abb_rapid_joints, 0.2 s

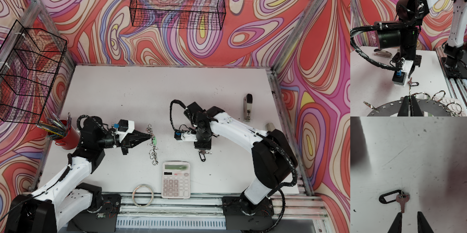R joints 38 97 66 -56 1 -48, 240 -120 67, 3 1 -100, 100 -8 3, 18. L joints -13 57 21 23 67 12, 202 94 218, 14 -99 -8, -99 -14 1, 1. Camera -123 -5 932, 50 0 -87, 1 -100 1
T_ROB_R: MoveAbsJ [38.5,97.4,66.4,-56.3,1.0,-47.7], vmax, fine, tool0;
T_ROB_R: g_MoveTo 17.5;
T_ROB_L: MoveAbsJ [-13.3,56.9,21.3,23.1,67.2,11.6], vmax, fine, tool0;
T_ROB_L: g_MoveTo 1.5;

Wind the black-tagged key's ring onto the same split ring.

T_ROB_R: MoveAbsJ [38.9,97.9,65.4,-57.0,0.5,-48.2], vmax, fine, tool0;
T_ROB_R: g_MoveTo 17.7;
T_ROB_L: g_MoveTo 0.0;
